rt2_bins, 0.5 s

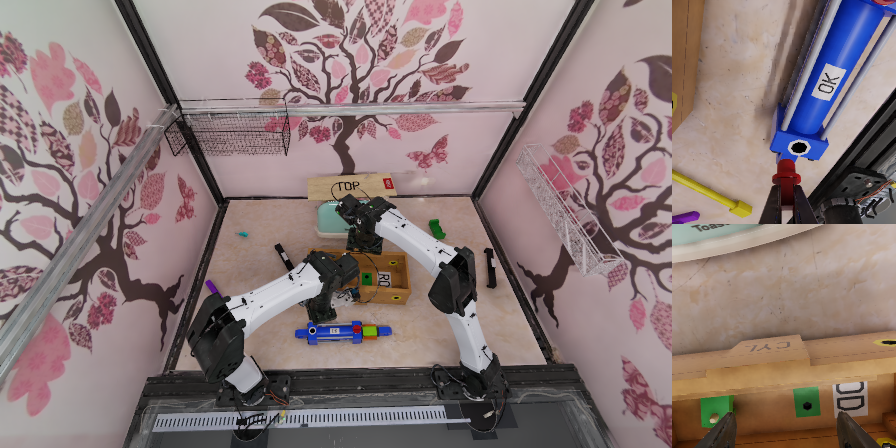R 372 -24 149, 25 -4 -97, -20 -98 -1, 62. L 163 126 124, -3 14 -99, -95 -31 -2, 6. Camera -128 71 888, 64 -1 -77, -2 -100 -1

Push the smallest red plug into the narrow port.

0 128 128 128 128 128 128 81 121 131 117 136 131 123 255
